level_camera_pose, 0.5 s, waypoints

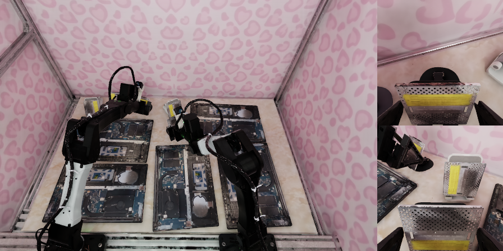R -42 806 634, -46 46 76, 86 0 52, 91. L -233 823 775, 18 68 71, 96 4 -27, 91. Camera 882, 1 79 62, 100 -2 0
R489702408454546576586500552091 L442706444518568571596504473091

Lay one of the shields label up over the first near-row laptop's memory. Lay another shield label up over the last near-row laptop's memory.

R490702408455546576586500551069 L441706444517568571596504473068
